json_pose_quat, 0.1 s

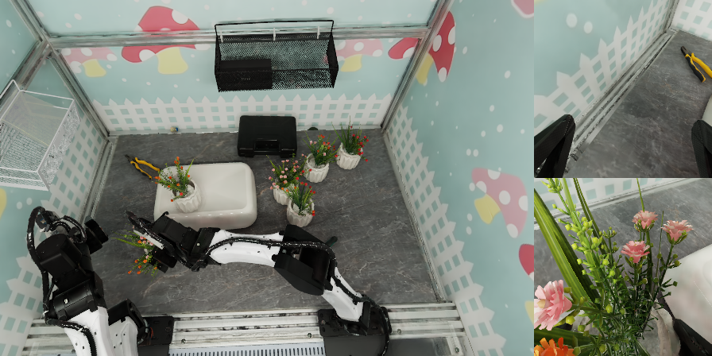R 210 247 119, 31 70 -65, 92 -40 0, 86. L 211 436 232, 77 52 -37, 56 -83 0, 91. Camera -133 -45 957, 56 -3 -83, -4 -100 1
{"right": {"position": [0.210, 0.247, 0.119], "rotation": [0.229, -0.759, -0.499, -0.351], "gripper": 0.086}, "left": {"position": [0.211, 0.436, 0.232], "rotation": [0.164, -0.792, -0.241, -0.537], "gripper": 0.091}}

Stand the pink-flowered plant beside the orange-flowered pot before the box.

{"right": {"position": [0.205, 0.275, 0.119], "rotation": [0.242, -0.742, -0.517, -0.352], "gripper": 0.063}, "left": {"position": [0.211, 0.436, 0.233], "rotation": [0.164, -0.792, -0.240, -0.538], "gripper": 0.092}}
